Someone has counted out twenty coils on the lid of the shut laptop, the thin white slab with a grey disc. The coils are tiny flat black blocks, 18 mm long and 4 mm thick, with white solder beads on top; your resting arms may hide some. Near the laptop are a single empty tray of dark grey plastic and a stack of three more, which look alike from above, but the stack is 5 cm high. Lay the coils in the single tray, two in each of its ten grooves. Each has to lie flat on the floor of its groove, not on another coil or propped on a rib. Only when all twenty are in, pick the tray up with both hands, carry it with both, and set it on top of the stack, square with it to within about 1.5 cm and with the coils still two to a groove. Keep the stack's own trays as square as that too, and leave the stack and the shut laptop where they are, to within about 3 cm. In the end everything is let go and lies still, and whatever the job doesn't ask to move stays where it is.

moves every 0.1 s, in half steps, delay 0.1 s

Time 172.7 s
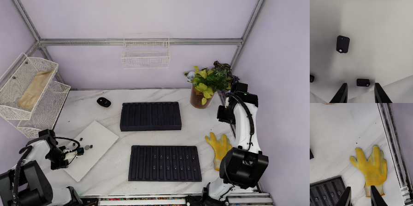C550 R588672368508596527595501470027 L385719329499600503533503406034

L500506498
L500504498
L500504498
L500504498
L500504498
hold
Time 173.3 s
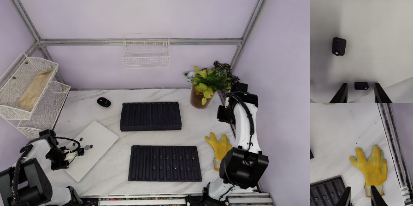C550 R588672368508596527595501470027 L385720329500600501533501405034

hold
hold
hold
L500498500500500500475
L500498502500500500475
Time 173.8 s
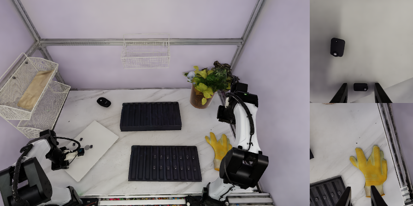C550 R588672368508596527595501470027 L385720329501600500533500405028

L497482507509500506488
L493466513517500509493
L503446517524500513493
L517434516526502513493
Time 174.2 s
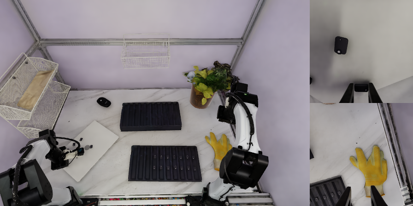C550 R588672368508596527595501470027 L384718330499600504533505406017

L554442506517504505490
L586456496507506497490
L608476490500506492490
L616486487498504491490
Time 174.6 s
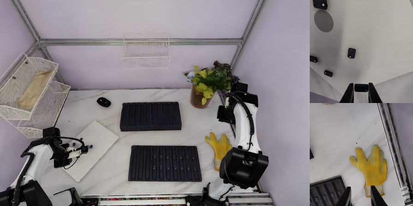C550 R588672368508596527595501470027 L393710332496599514526515405017

L616490487498500491490
L614494487498498491490
L610494486496494491490
L610492488498494491490
